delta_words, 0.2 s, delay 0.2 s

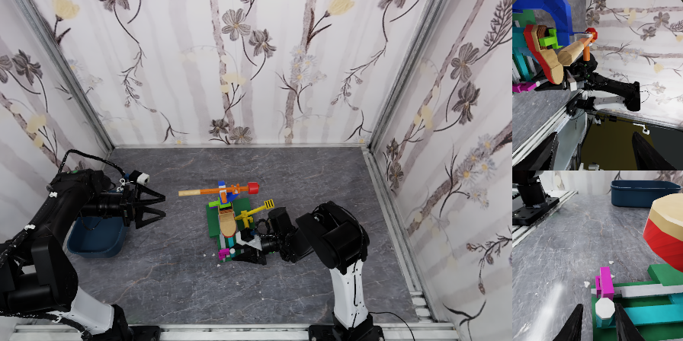R -69 865 369, -94 31 -13, -14 0 99, 28. L -258 635 399, 97 23 11, 22 -97 7, 69. Camera 903, 0 77 64, 100 0 0

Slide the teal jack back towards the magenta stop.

R right 3 up 3 near 18 tipaway 0 open 1 L open 1
